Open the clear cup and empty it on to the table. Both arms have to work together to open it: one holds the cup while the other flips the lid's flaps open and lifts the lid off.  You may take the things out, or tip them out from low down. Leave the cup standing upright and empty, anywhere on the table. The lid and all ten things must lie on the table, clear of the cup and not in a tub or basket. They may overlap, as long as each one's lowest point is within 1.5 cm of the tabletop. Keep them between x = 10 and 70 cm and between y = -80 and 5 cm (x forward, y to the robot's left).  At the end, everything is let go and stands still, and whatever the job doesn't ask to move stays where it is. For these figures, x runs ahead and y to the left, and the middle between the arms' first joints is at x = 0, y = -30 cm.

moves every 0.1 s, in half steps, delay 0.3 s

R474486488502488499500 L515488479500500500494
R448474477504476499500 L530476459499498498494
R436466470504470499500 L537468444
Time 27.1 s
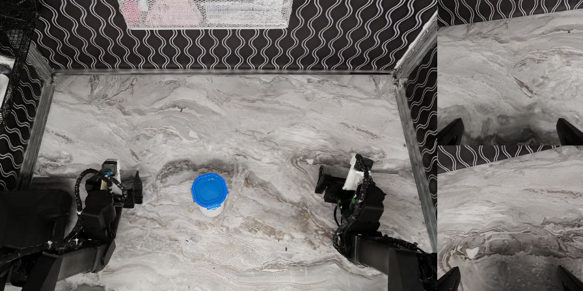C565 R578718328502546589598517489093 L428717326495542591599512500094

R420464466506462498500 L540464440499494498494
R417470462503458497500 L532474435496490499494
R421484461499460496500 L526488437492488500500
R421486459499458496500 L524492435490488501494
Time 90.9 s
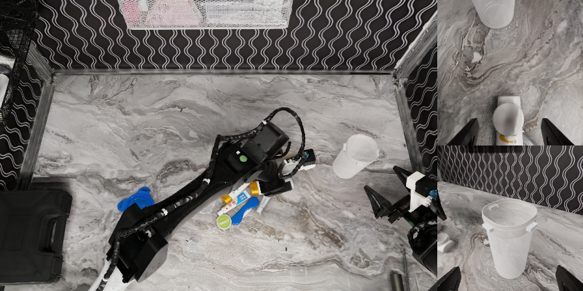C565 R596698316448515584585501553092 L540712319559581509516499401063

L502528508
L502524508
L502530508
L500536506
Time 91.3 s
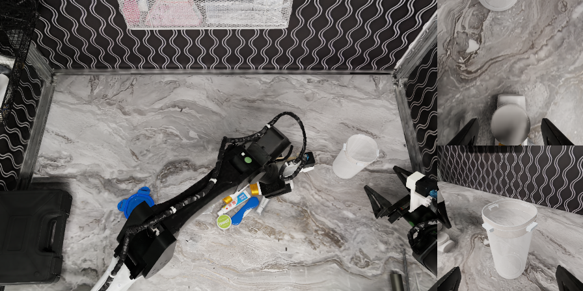C565 R596698316448515584585501553092 L540718320555583509518498402063

L499542504
L499542504
L499540504
L499534504
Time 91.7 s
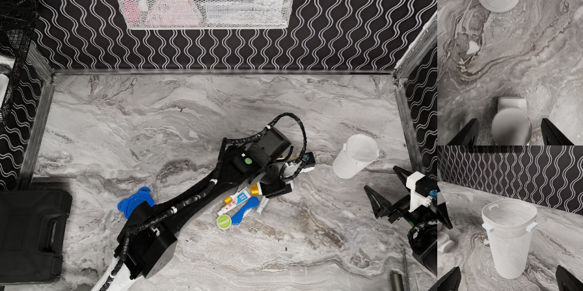C565 R596698316448515584585501553092 L541719320555583510518499402063

L499528504
L497524503
L497524503
L497524503
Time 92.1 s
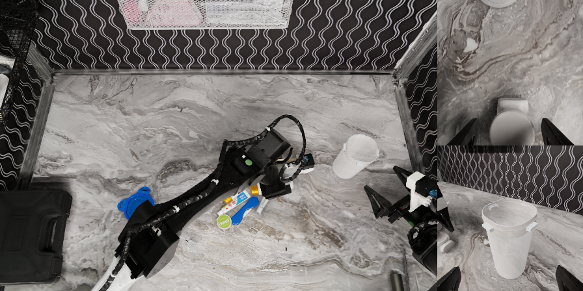C565 R596698316448515584585501553092 L541721321555583510518499402063

L497518503
L499512502
L498508501
hold
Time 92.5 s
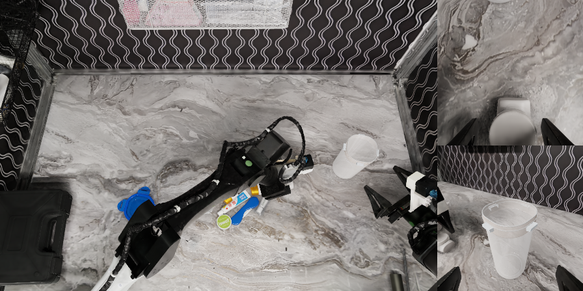C565 R596698316448515584585501553092 L541723321555583510519500402063

hold
hold
hold
L500498500500500500495
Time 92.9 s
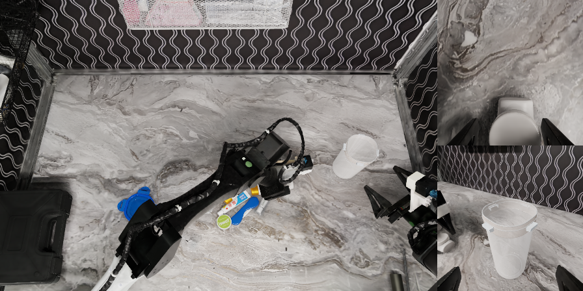C565 R596698316448515584585501553092 L541724321554583511520500402063

L500500500498500501495
L500500500500500500492
L500498500500500500492
L500496500500500500492
L500496500500500500492
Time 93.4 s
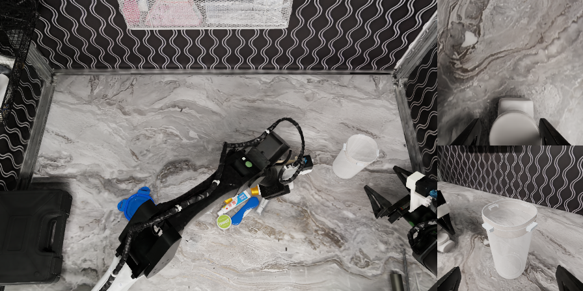C565 R596698316448515584585501553092 L541725321554583511520500402057

L500496500500500500492
L500496500500500500492
L500496500500500500492
L500496500500500500492
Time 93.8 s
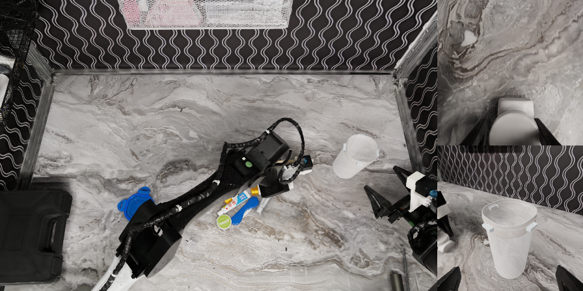C565 R596698316448515584585501553092 L541725321554583511520500402044

L500498500500500500492
L500496500500500500495
L500496500500500500495
L507476481500500500506
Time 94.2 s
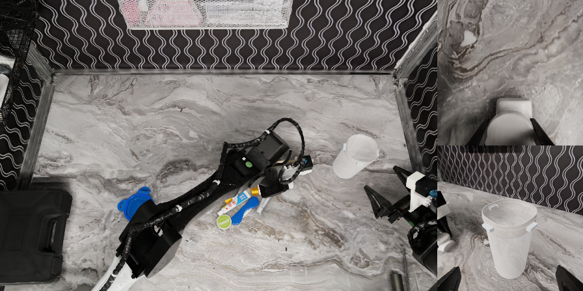C565 R596698316448515584585501553092 L541725321554583511520500402039

L513456463
L522456436
L528454414
L522456430
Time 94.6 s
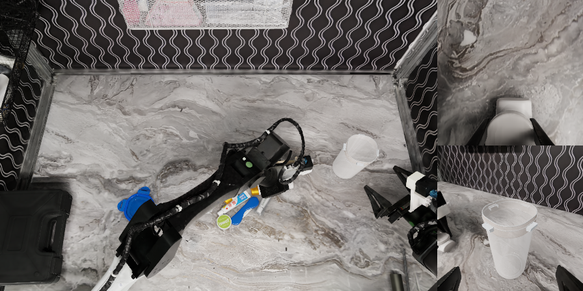C565 R596698316448515584585501553092 L541725321554584511520500402039

L520468445503500495500
L517478464506496492500
L511484470506494492500
L507482481504494493500
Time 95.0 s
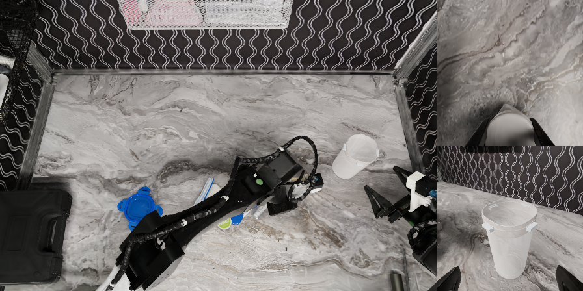C565 R596698316448515584585501553092 L546724306551586507517498401039

L509492479
L507502481
L504508482
L499514482
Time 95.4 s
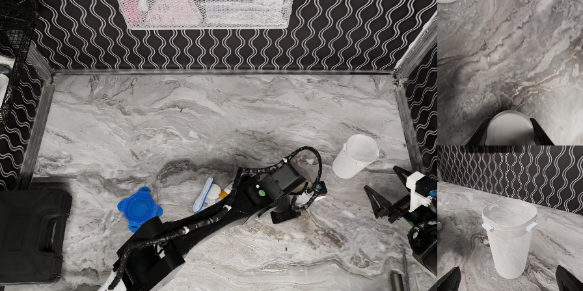C565 R596698316448515584585501553092 L547724304553584510519500402039

L499520480
L496526476
L495530474
L493536473495502505500
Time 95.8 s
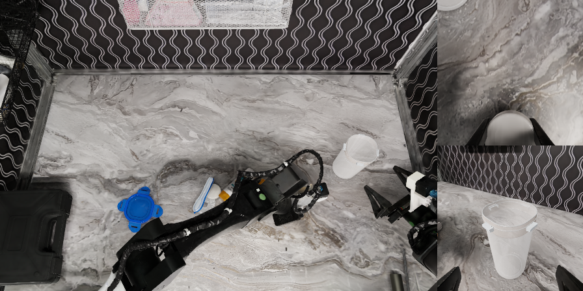C565 R596698316448515584585501553092 L548724303555582512520501402039

L489536474496502507500
L486536473494502508500
L484536473494502510500
L483538474492502510500
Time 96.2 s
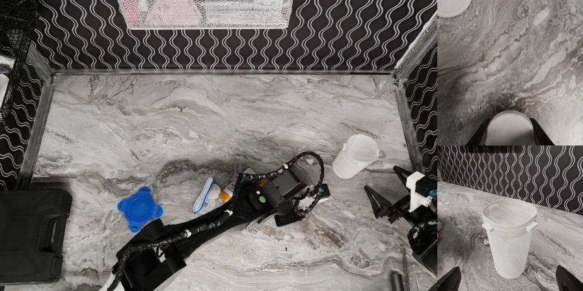C565 R596698316448515584585501553092 L550724303557581514521502402039

L483536474492502510500
L483536474492502510500
L483536474492502510500
L483536476492502510500
L483536476492502510500
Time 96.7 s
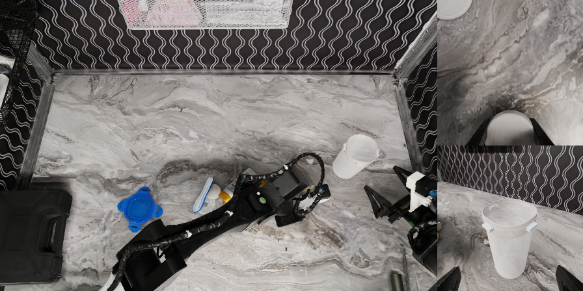C565 R596698316448515584585501553092 L550724303558580514521503402039

L483536474492502510529
L483536474492502510529
L488526480494502508517
L492512494495500505500
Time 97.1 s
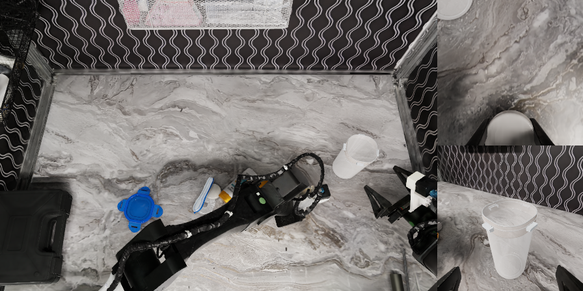C565 R596698316448515584585501553092 L549725302557581514520502402051

L492510502
L495506503
L493484504
L492464502
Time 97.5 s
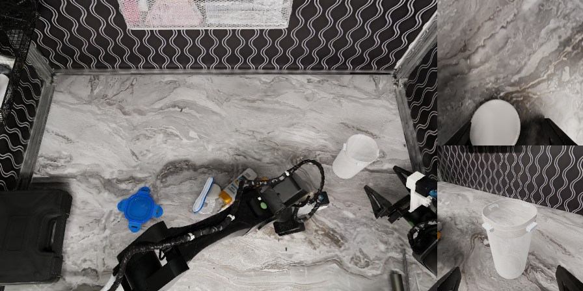C565 R596698316448515584585501553092 L548728299555583511519501402067

L479428498
L464396495
L438368492
L427342497508500490500
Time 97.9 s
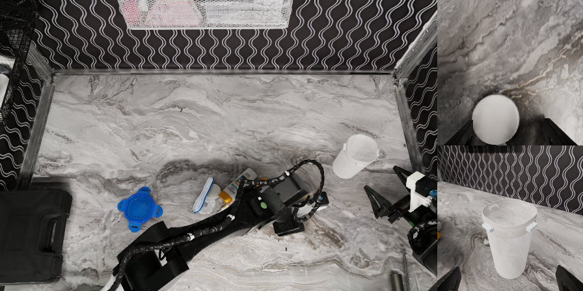C565 R596698316448515584585501553092 L547728299553584510519500402067

L452360505510500485500
L483392513512502482500
L506432513510504485500
L508458508509504489500
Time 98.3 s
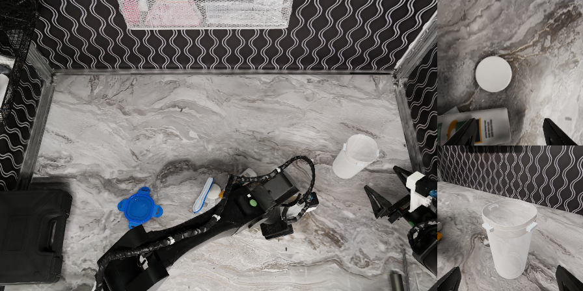C565 R596698316448515584585501553092 L535716295548587507521497402067

L509460510509504489500
L511458511509504489500
L511456511509502489500
L511458511509502489500
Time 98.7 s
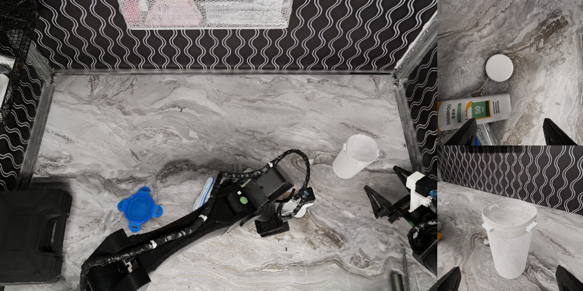C565 R596698316448515584585501553092 L535713295549587507520497402067

L511460511508500490500
L509468512506500490500
L506482509505500495500
L505494505
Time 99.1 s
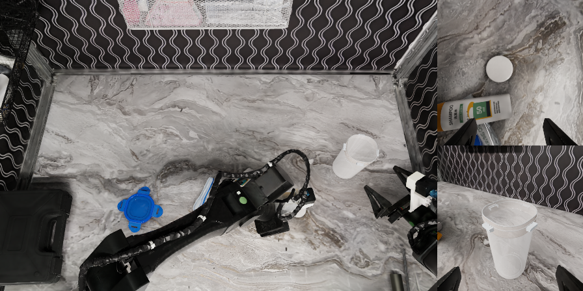C565 R596698316448515584585501553092 L535710296552585509519499402067

L504498501
hold
hold
hold
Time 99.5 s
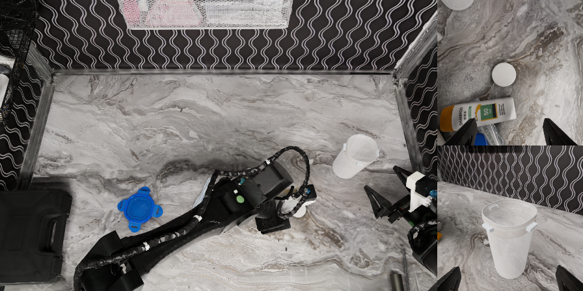C565 R596698316448515584585501553092 L536708297554584510519500402067

hold
L499504498
L500504500
L498504501
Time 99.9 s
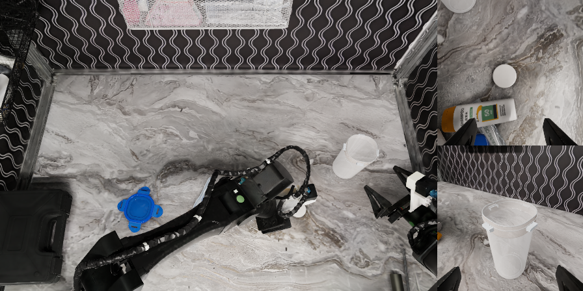C565 R596698316448515584585501553092 L536707297554583511519500402067

L498504501
L498506501
L498506501
L498504501
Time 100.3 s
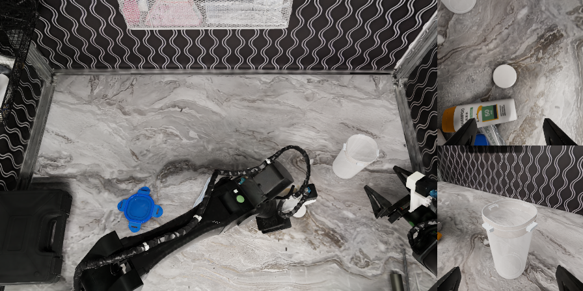C565 R596698316448515584585501553092 L536707297554583511519500402067

L498504501
L499504498
L499504498
L499504498
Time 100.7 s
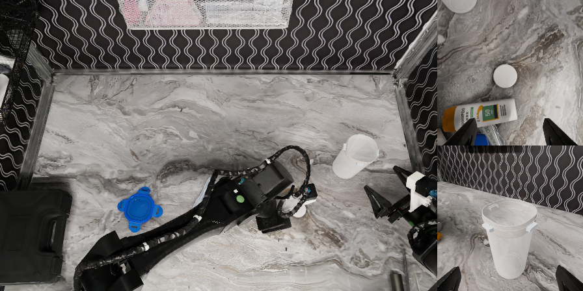C565 R596698316448515584585501553092 L536707297554583511519500402067

L498504501
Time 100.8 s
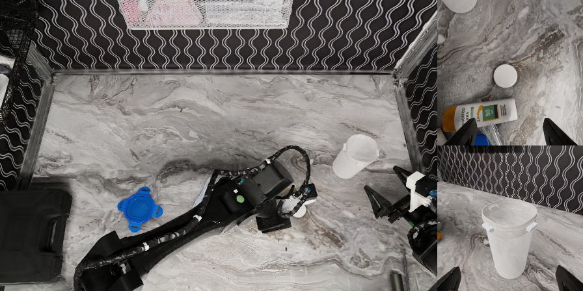C565 R596698316448515584585501553092 L536707297554583511519501402067

done
